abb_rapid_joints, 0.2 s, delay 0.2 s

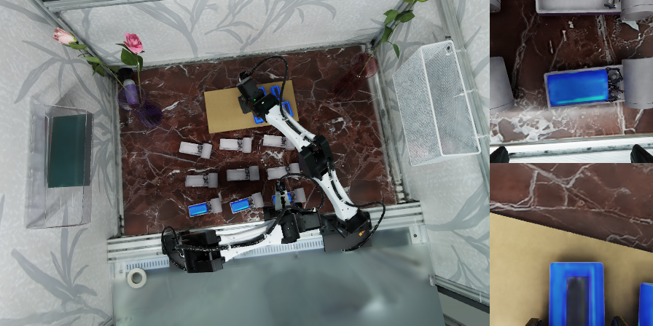R joints 32 154 136 -42 8 14, 548 7 23, 49 14 -86, 28 -96 0, 49. L joints -84 106 81 -58 -17 -83, 87 -60 100, 29 -8 -95, 0 -100 8, 86. Camera 108 72 1103, 16 -2 -99, -11 -99 0
T_ROB_R: MoveAbsJ [31.8,153.9,136.3,-42.0,8.4,13.6], vmax, fine, tool0;
T_ROB_R: g_MoveTo 49.3;
T_ROB_L: MoveAbsJ [-83.7,106.4,81.1,-57.7,-16.7,-83.4], vmax, fine, tool0;
T_ROB_L: g_MoveTo 85.9;

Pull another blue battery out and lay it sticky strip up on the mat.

T_ROB_R: MoveAbsJ [31.8,152.0,140.3,-48.0,8.3,13.6], vmax, fine, tool0;
T_ROB_R: g_MoveTo 49.9;
T_ROB_L: MoveAbsJ [-82.8,110.7,85.3,-59.9,-14.1,-84.4], vmax, fine, tool0;
T_ROB_L: g_MoveTo 86.4;
